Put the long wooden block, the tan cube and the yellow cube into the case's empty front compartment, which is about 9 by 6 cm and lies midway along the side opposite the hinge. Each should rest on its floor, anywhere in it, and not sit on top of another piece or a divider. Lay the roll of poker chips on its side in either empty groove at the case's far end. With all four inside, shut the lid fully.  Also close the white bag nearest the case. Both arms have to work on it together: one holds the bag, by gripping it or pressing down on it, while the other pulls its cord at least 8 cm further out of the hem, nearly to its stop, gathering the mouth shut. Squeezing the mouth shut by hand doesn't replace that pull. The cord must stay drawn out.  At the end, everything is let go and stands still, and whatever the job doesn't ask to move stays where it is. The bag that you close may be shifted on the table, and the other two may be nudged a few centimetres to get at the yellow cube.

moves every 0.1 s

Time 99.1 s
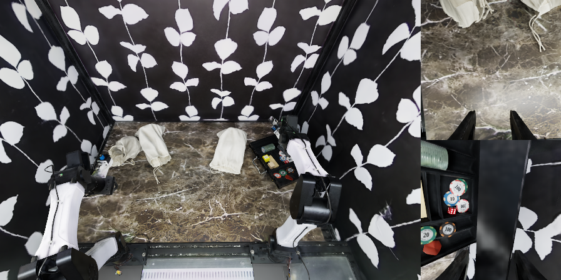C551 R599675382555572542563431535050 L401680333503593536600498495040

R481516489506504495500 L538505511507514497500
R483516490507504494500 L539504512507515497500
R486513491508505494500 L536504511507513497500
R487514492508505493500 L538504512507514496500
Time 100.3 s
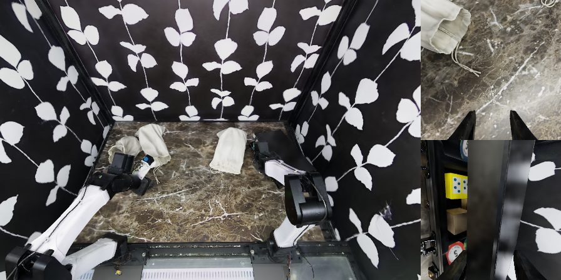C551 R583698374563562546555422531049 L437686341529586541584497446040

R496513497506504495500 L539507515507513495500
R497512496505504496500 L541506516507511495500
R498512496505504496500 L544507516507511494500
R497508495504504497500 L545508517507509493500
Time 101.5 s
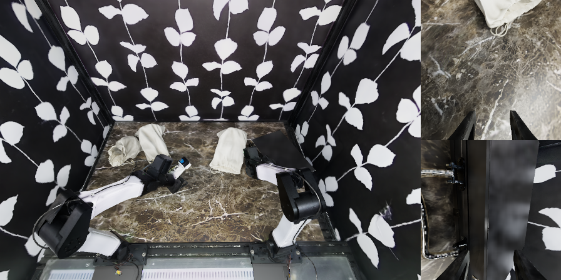C551 R576702373564559549554420526049 L470699350548579538567494426040

R494493486499503497500 L537499522508503492500
R491488486499503497500 L546501523508504492500
R494486489501503497500 L537498519507503493500
R495477491502503497500 L538496520508503492500
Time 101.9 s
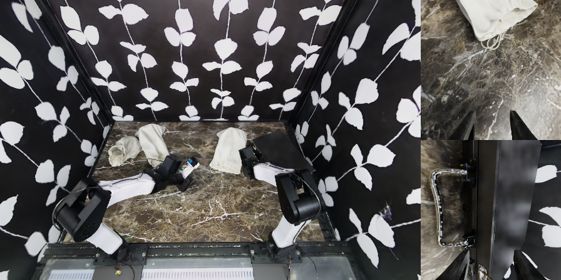C551 R573702371564560548554420527049 L480703353553576538564494423040

R496471490502503497500 L540497522508504491500
R494467490502503497500 L545500522508505491500
R496472490501503497500 L538500517507504492500
R500475489500503496500 L533497514506504492500
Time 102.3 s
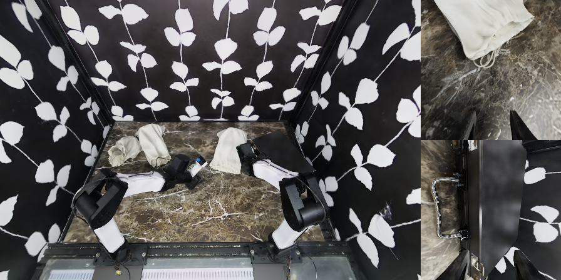C551 R570693370564559549555420525049 L490706358558572539560494421040

R502478489499503496500 L531494514506503492500
R502478490499502496500 L530495513505503493500
R502477492501502496500 L527497510505503494500
R502480492501502496500 L523497508504503494500
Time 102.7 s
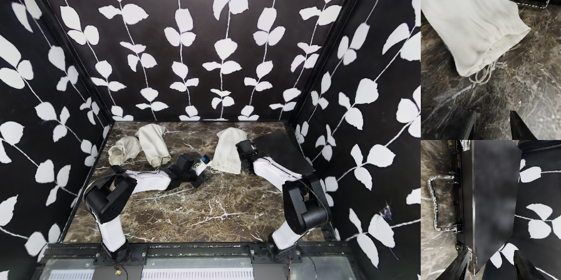C551 R569688369564560548554420526049 L496707361561569539558495419040

R502483492501502496500 L520496507504503495500
R502484493501502496500 L519496507503503495500
R502485493501502497500 L519496506503503495500
R502484494501502497500 L519497506503503495500
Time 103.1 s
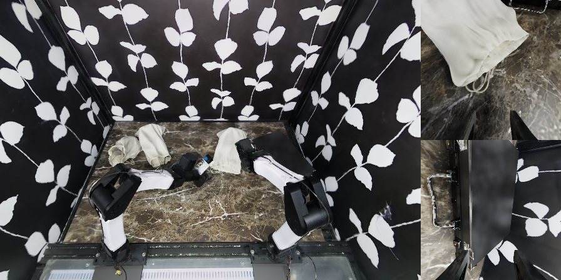C551 R569685369565560547554420527049 L500708363563567539557495418040

R502484494502502497500 L518498505503503496500
R502486494502501497500 L515497504503502496500
R503489494502501497500 L512496503502502496500
R503491495502501496500 L510495503502501497500
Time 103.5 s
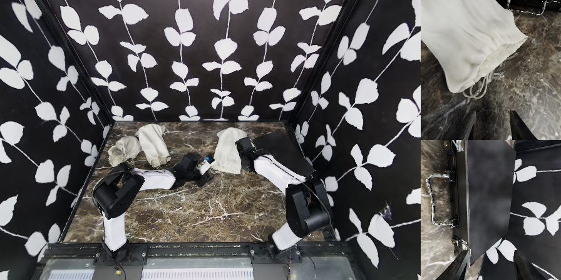C551 R569683369565560547554420526049 L502708363564566539556495417040

R503493496501501496500 L509496503502501497500
R503493496501501496500 L509496503502501497500
R503493496501501496500 L508497502502501497500
R502494496501501497500 L507497502501501498500
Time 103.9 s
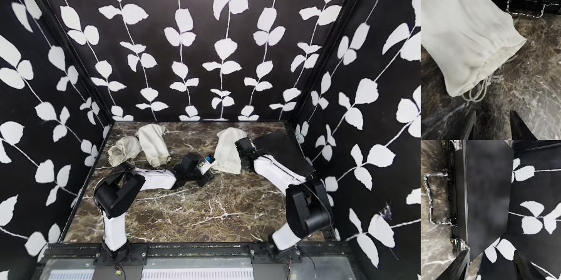C551 R569682368566558547553419526049 L503708364565565540556495417040

R502496497 L505497501
R502498498 L503497501
hold
hold
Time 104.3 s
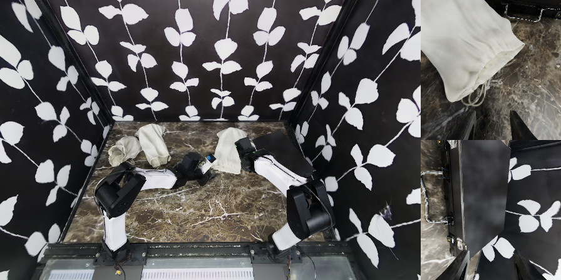C551 R569681368567557547552418525049 L504707364566564540555495417040

hold
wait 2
R493500509500495506500
R486499518499489512500
R480497527499484518495
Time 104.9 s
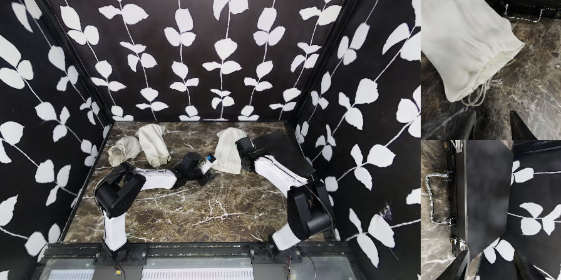C551 R568682369563560549554421528048 L504707364566564540555495417040

R475495535500480521495
R471494538501478523495
R468495539501477523500
R467496538501476524500
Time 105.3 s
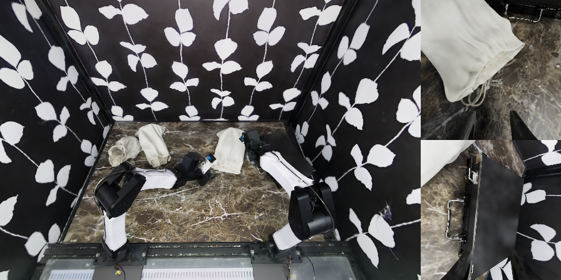C551 R563680377542571556564433538043 L504707364566564540555495417040

R466497539501475524500
R466501538500475524500
R465504537499474523500
R464505537499474523495
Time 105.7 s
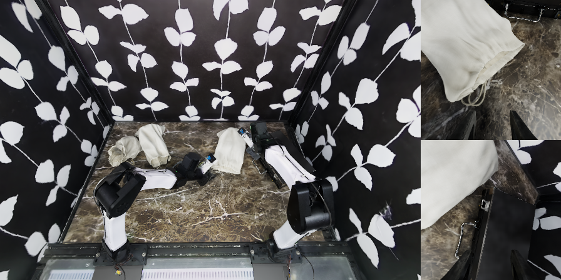C551 R558679385519578560568446549043 L504707364566564540555495417040

R464504537500474524495
R462504538500475525494
R461504539500475525500
R460505539499475525495
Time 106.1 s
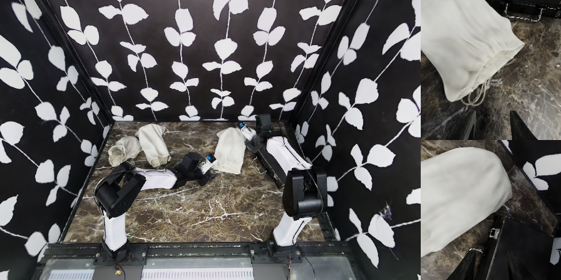C551 R550681396488580559568463564034 L504707364566564539555494417040

R461507537499475526500
R462510532498475526500
R464513528497475526500
R464513525496475526495
